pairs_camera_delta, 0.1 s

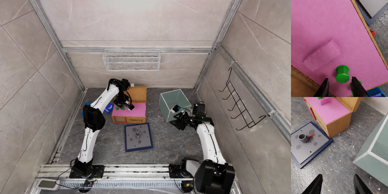R 186 150 798, -62 6 79, 61 -60 52, 50. L -176 71 939, 0 63 78, -61 62 -50, 36. Camera 905, 1 -65 -76

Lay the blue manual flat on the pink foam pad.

R: position x=+0 y=+0 z=+0 rotation rx=+0.0 ry=-0.1 rz=+0.0 grip=-1 | L: position x=-14 y=-6 z=-8 rotation rx=-0.2 ry=-1.5 rz=-4.2 grip=+1
